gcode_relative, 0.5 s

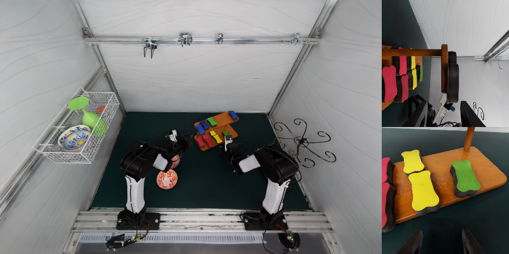R 413 -167 29, 86 9 -51, 9 -100 -2, 47. L 415 53 141, 71 -70 -1, -1 -2 100, 40. Camera -150 53 875, 66 0 -75, 0 -100 0

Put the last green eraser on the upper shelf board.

T1 G91 G1 X30.4 Y-7.9 Z-8.6 A-0.7 B0.3 C3.1 S47.6
T2 G91 G1 X0.0 Y0.0 Z0.0 A0.0 B0.0 C0.0 S39.8
